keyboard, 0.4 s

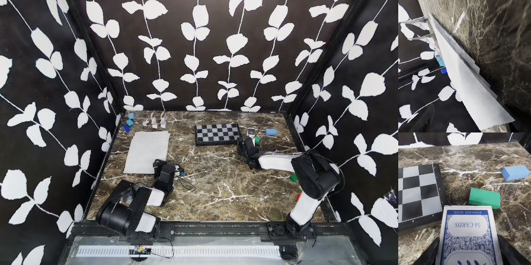R 286 817 555, 24 57 79, 97 -8 -23, 65. L -201 839 424, -40 46 79, -3 86 -51, 82. Camera 885, 1 79 62, 100 -2 0

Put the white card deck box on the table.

R> d41 f7 s24 q6 x15 L> x1
